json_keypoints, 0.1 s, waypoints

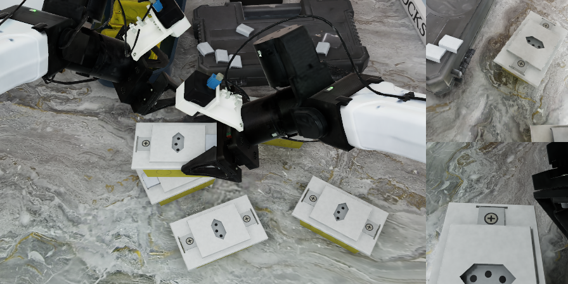R 269 27 146, 0 86 -51, 100 -1 -1, 77. L 383 60 150, 23 -72 -65, -92 -38 9, 81. Camera -110 3 746, 54 -1 -84, -1 -100 1
{"right": {"points": [269.2, -76.3, 207.6, 220.5, 27.1, 146.9, 317.4, 26.5, 145.5]}, "left": {"points": [355.1, 146.1, 228.9, 336.7, 40.3, 155.2, 429.7, 79.2, 145.7]}}

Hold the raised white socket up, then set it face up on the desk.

{"right": {"points": [269.8, -75.5, 209.0, 241.1, 27.2, 147.3, 296.9, 27.1, 146.5]}, "left": {"points": [324.8, 168.0, 256.5, 300.4, 59.5, 188.4, 398.8, 86.5, 186.5]}}
